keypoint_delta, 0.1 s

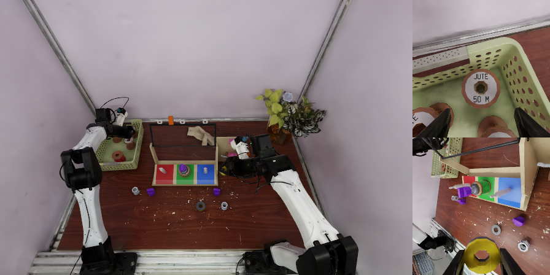R 65 662 386, -67 68 31, 74 64 21, 39. L -441 817 719, 17 75 63, 97 -2 -24, 73. Camera 900, -1 77 63, 100 1 0

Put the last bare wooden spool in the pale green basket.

R482504512503497494441452476 L509470462531479495527495511
